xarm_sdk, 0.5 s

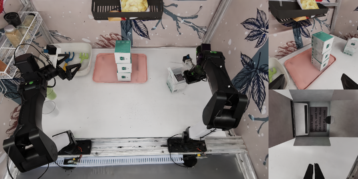R 308 -331 168, 20 6 -98, 28 -96 -1, 2. L 331 262 319, 71 -68 -19, -68 -73 2, 88. Camera -172 -15 867, 53 -2 -85, -2 -100 1
right.set_servo_cartesian([307.9, -330.6, 167.9, -179.6, -12.1, 16.0])
right.set_gripper_position(16)
left.set_servo_cartesian([330.6, 262.3, 319.1, 172.5, -79.2, -35.8])
left.set_gripper_position(844)

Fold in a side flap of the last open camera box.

right.set_servo_cartesian([322.6, -324.0, 129.0, -180.3, -13.1, 15.9])
right.set_gripper_position(24)
left.set_servo_cartesian([330.6, 262.2, 319.2, 172.6, -79.2, -35.9])
left.set_gripper_position(850)
